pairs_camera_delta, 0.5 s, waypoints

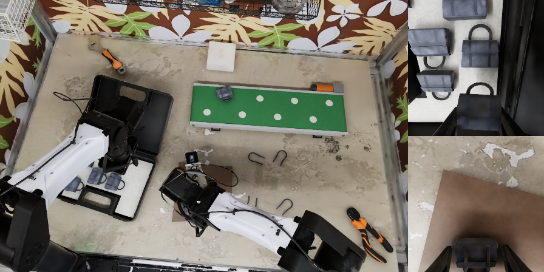R -20 153 855, -7 -2 100, 98 -17 7, 59. L -225 69 842, -12 35 93, 31 -88 37, 45. Camera 875, 1 -37 -93

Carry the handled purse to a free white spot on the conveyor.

R: grip=-14 | L: position x=+0 y=+0 z=+0 rotation rx=-0.1 ry=+0.0 rz=+0.0 grip=-11
